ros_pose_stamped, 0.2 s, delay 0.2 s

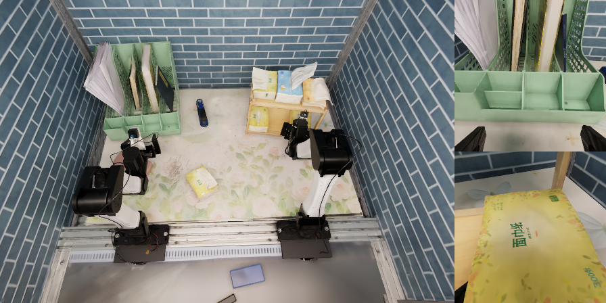R 460 -361 45, 83 -30 -47, -34 -94 1, 92. L 368 324 118, 97 10 -21, 11 -99 2, 93. Camera -197 8 966, 50 -3 -86, -4 -100 2
right_pose: {position: {x: 0.4599, y: -0.3611, z: 0.0450}, orientation: {x: 0.846, y: -0.145, z: 0.505, w: 0.093}}
right_gripper: {position: 0.0920}
left_pose: {position: {x: 0.3683, y: 0.3238, z: 0.1178}, orientation: {x: -0.776, y: -0.048, z: -0.629, w: 0.028}}
left_gripper: {position: 0.0928}

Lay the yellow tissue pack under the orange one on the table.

right_pose: {position: {x: 0.4615, y: -0.3583, z: 0.0450}, orientation: {x: 0.847, y: -0.135, z: 0.506, w: 0.087}}
right_gripper: {position: 0.0928}
left_pose: {position: {x: 0.3683, y: 0.3238, z: 0.1179}, orientation: {x: -0.776, y: -0.048, z: -0.629, w: 0.028}}
